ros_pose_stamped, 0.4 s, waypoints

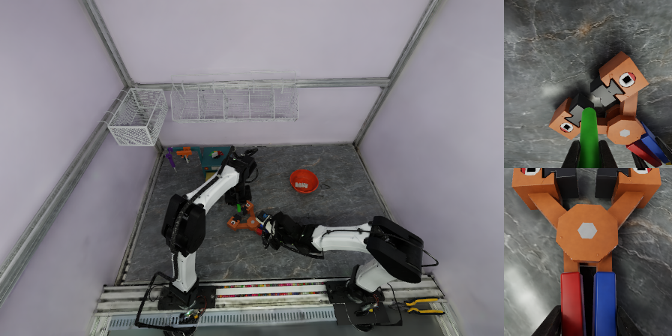R 221 4 29, 41 50 -76, 77 -64 0, 40. L 311 118 109, -2 1 -100, 12 -99 -1, 15. Camera -106 77 873, 63 -2 -78, -3 -100 0
right_pose: {position: {x: 0.2209, y: 0.0039, z: 0.0294}, orientation: {x: -0.848, y: -0.400, z: -0.314, w: 0.148}}
right_gripper: {position: 0.0404}
left_pose: {position: {x: 0.3105, y: 0.1180, z: 0.1090}, orientation: {x: -0.998, y: -0.061, z: 0.010, w: 0.006}}
left_gripper: {position: 0.0151}

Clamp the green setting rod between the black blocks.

right_gripper: {position: 0.0000}
left_pose: {position: {x: 0.3126, y: 0.1167, z: 0.1022}, orientation: {x: -0.998, y: -0.064, z: 0.006, w: 0.006}}
left_gripper: {position: 0.0000}
